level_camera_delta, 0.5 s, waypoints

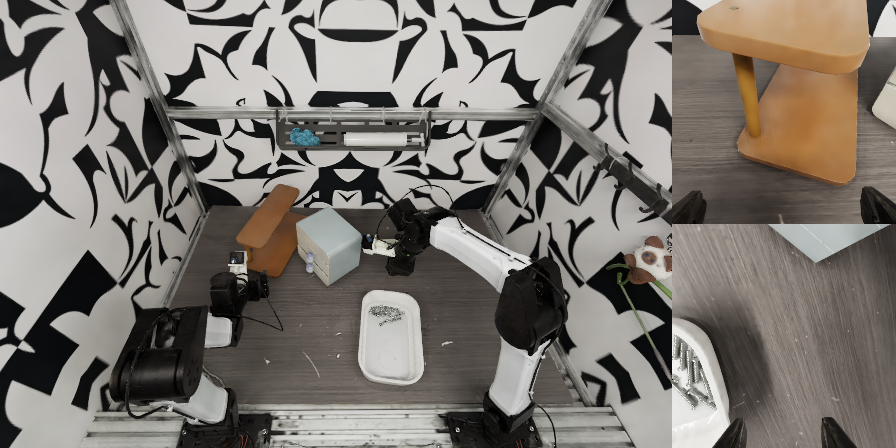R 181 687 499, -14 97 22, 29 -17 94, 41. L -244 735 499, 2 38 92, 100 -1 -2, 88. Camera 820, 2 72 69, 100 -2 0

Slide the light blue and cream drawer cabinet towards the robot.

R499521462481480490499
